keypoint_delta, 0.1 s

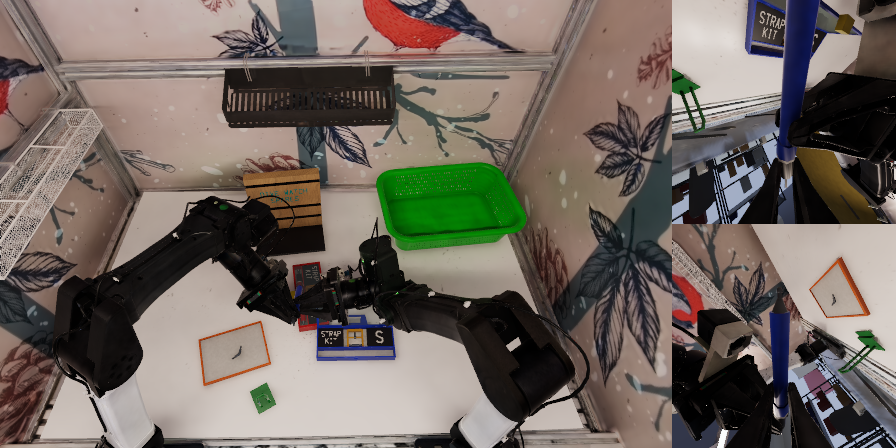R -80 694 362, -97 19 -13, 22 81 -54, 13. L -91 664 326, 63 63 -45, 78 -48 40, 13. Camera 876, -1 77 63, 100 1 0

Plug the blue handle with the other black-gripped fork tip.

R499498498502510491497490505 L499501502511496509487509496
